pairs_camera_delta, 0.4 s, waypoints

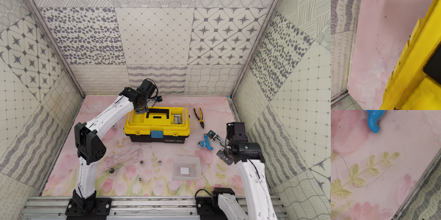R 288 191 728, 20 26 95, 67 -74 6, 54. L -142 -29 888, -16 4 99, 26 97 0, 17. Camera 873, 0 -65 -76

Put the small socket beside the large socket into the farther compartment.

R: position x=+0 y=-1 z=-1 rotation rx=+0.0 ry=+0.1 rz=-0.2 grip=-1 | L: position x=-8 y=+12 z=-23 rotation rx=-0.9 ry=-1.9 rz=+3.0 grip=-17
